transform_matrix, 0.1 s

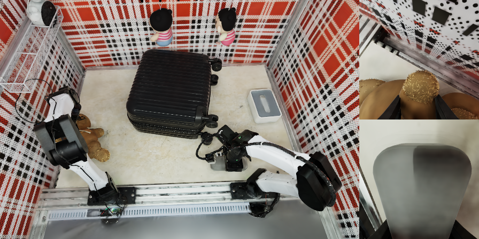R 117 -214 33, -1 0 -100, 100 -3 -1, 60. L 239 514 120, -29 51 -81, 87 49 0, 39. Camera -166 17 930, 50 -1 -86, -4 -100 -1
right matrix: 0.027 1.000 -0.009 0.117 1.000 -0.027 0.000 -0.214 0.000 -0.009 -1.000 0.033; gripper: 0.060
left matrix: -0.392 0.874 -0.287 0.239 0.711 0.486 0.508 0.514 0.584 -0.005 -0.812 0.120; gripper: 0.039

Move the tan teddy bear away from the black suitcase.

right matrix: 0.014 1.000 -0.014 0.115 1.000 -0.014 -0.013 -0.217 -0.013 -0.014 -1.000 0.021; gripper: 0.053
left matrix: -0.390 0.875 -0.285 0.240 0.709 0.483 0.513 0.515 0.587 -0.002 -0.809 0.122; gripper: 0.033
